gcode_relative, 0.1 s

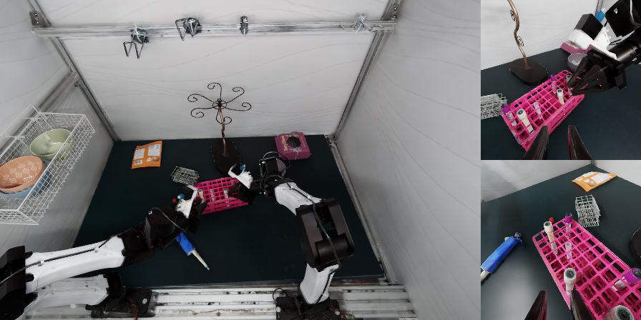R 357 -44 127, 13 87 -48, 95 -25 -18, 26. L 266 51 188, 82 -48 -31, -50 -86 2, 23. Camera -112 -110 876, 64 5 -77, 6 -100 -1

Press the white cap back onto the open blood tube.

T1 G91 G1 X-3.7 Y-18.6 Z5.6 A0.3 B-1.1 C-0.7 S27.0
T2 G91 G1 X0.3 Y-0.1 Z-0.4 A0.0 B0.1 C-0.2 S22.9
